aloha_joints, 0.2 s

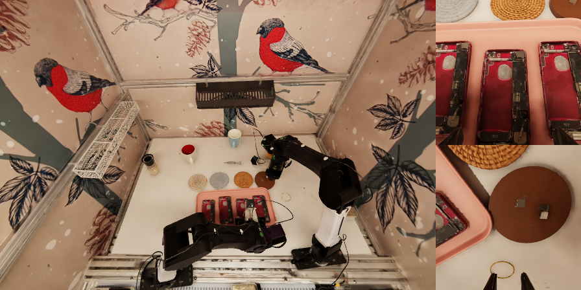R joints 16 107 86 -68 1 -38, 335 -207 98, -1 -1 -100, 81 -59 -1, 21. L joints -82 111 68 -36 -43 -73, 166 -47 57, 70 -3 -72, -8 -100 -4, 78. Camera -104 80 863, 67 -4 -74, -11 -99 -4
[-1.435, 1.929, 1.180, -0.626, -0.753, -1.266, 0.84, 0.287, 1.876, 1.499, -1.189, 0.014, -0.656, 0.22]

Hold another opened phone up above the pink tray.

[-1.425, 1.887, 1.107, -0.544, -0.745, -1.231, 0.85, 0.300, 1.816, 1.454, -1.202, 0.009, -0.665, 0.23]
